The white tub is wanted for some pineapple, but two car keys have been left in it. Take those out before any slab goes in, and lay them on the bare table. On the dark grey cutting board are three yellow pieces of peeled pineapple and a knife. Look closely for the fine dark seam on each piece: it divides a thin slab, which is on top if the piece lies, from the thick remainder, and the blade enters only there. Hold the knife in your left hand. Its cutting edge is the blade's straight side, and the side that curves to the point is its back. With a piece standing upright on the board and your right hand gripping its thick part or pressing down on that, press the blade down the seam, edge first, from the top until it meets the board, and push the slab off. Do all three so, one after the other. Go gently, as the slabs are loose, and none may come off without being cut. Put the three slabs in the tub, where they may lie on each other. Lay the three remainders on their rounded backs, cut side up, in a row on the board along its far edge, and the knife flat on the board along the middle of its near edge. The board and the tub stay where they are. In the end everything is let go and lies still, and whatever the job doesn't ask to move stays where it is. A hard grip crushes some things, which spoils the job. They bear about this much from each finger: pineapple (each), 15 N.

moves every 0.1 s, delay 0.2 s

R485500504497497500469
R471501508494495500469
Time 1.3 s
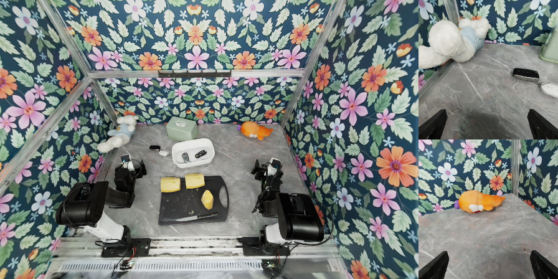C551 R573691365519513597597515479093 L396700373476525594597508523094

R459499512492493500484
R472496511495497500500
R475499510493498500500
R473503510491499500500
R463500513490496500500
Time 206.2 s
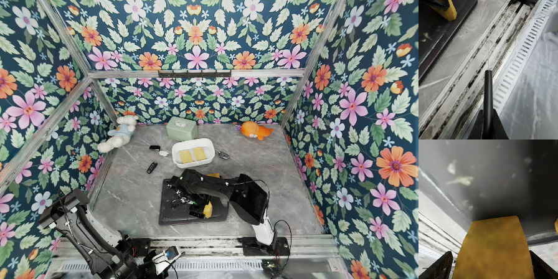C551 R495708311529595491532499595084 L467701263557574535551501414009

R502499500
hold
R500500501500500500495
R500500501500500500495
R499500501500500500495
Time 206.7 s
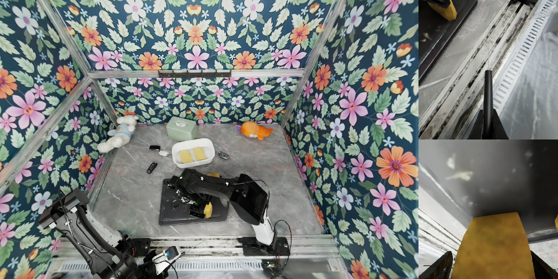C551 R496708310530595490532500595083 L467701263557574535551501414009

R499500500500500500495
R499500500500499500495
R500501500500499500495
R500501499500500500495
R500501499500500500495
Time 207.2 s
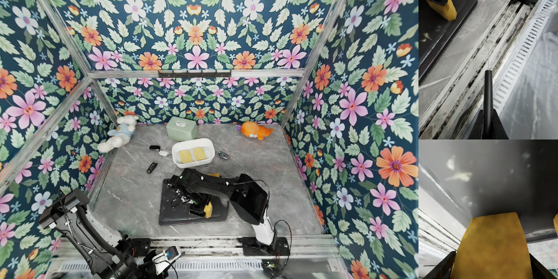C551 R496707311530595490532500595073 L467701263557574535551501414009

R500501499500500500495
R500501499500500500495
R500501499500500500495
hold
hold
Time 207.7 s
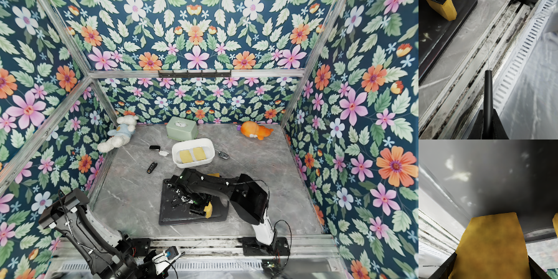C551 R496707311530595491532499595066 L467701263557574535551501414009

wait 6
R500485500505503506500
R500470501510506512500
R497457502514508517500
R493446503518510521500
R484450505520511521500
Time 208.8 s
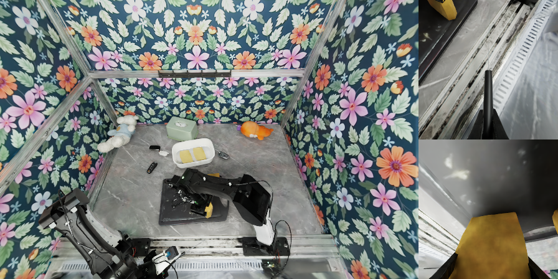C551 R496705311526596493535498594065 L467701263557574535551501414009

R480460506520512519500
R471474509520515517500
R464480512521517518500
R457482515523518519500
R453482518523519520500
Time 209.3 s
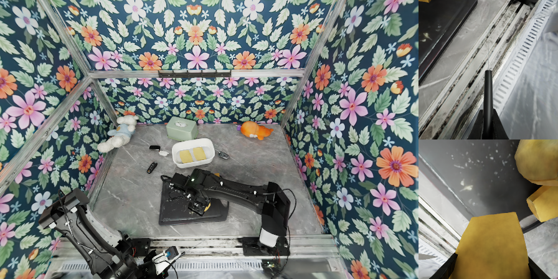C551 R491692311506599510548488587065 L467701263557574535551501414009

R451483521524520521500
R448483523524520521500
R448483527525520522500
R448479530526520524500
R452476534527520525500
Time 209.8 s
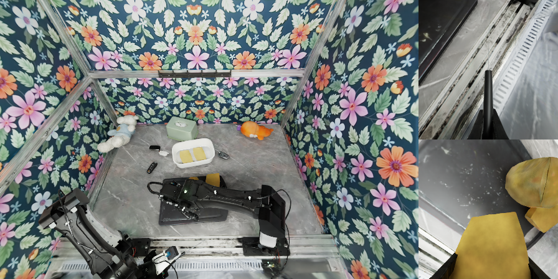C551 R477693314496594533568478571065 L467701263557574535551501414009

R454474537527519525500
R457473541528518526500
R459472543528518526500
R462471544529518527500
R465472544529518526500
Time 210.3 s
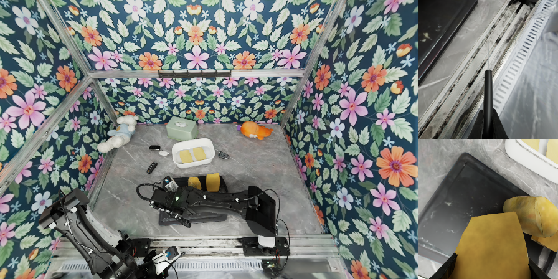C551 R466693322489584553582478553065 L467701263557574535551501414009

R468475544529518525500
R469475544529519525500
R472480543529519526500
R474484541529520527500
R480495534526518525500
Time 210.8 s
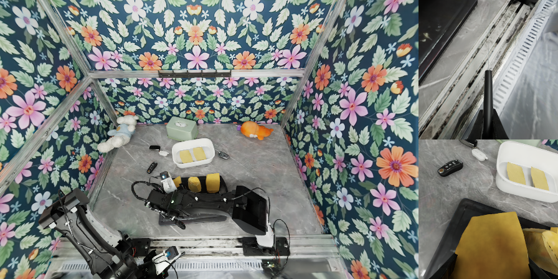C551 R457694333484566573592484535065 L467701263557574535551501414009

R485502528524517524500
R489505522522515522500
R490494518519512520500
R490488515517511519500
R491483513516510519500
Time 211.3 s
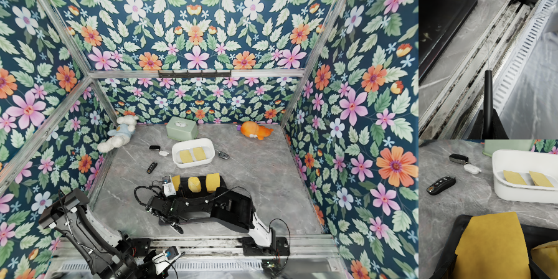C551 R453709340487549586598490520065 L467701263557574535551501414009

R492486512515510518500
R495490510513509515500
R496491508511508513500
R497492506509507511500
R497494505508506509500
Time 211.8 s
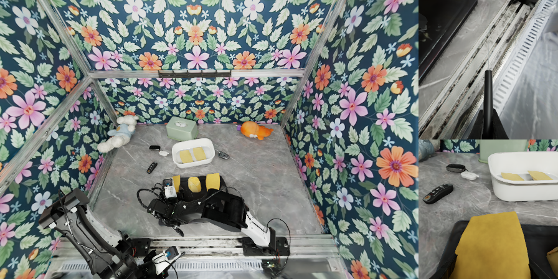C551 R452711343488540591599499514065 L467701263557574535551501414009

R498496504508505508500
R498498503507505507500
R499500502506504506500
R499498502506504505500
R499497502505503505500
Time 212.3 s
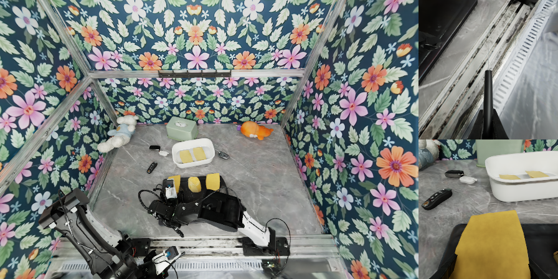C551 R451713344489535593599504511065 L467701263557574535551501414009

R499497501504503504500
R499497501503502504500
R499497501503502503500
R499497501503502503500
R499497501503502503500
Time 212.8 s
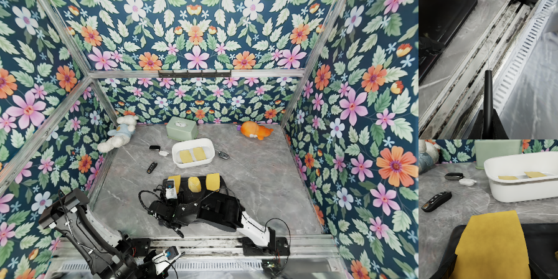C551 R451713344489533594599506510065 L467701263557574535551501414009

R499497501502502502500
R499497500
R499497500
R499497500
R499497500
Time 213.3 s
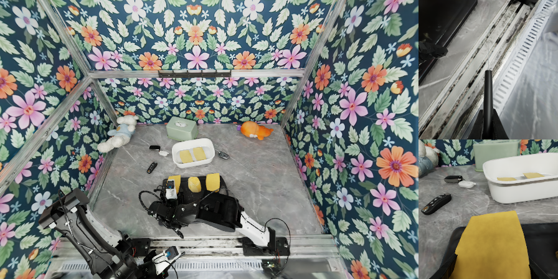C551 R452713344490531594599507508065 L467701263557574535551501414009

R499497500
R499497500
R499497500
R499497500
R499497500
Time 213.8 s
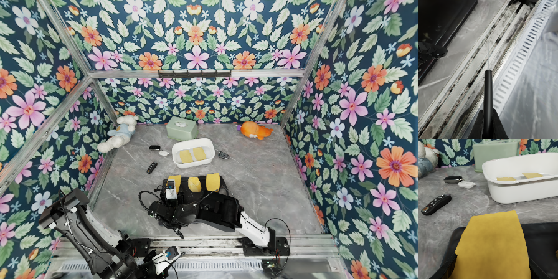C551 R452713344490531595599507508065 L467701263557574535551501414009

R499497500
R499497500
R499498500
R499498500
R499498500
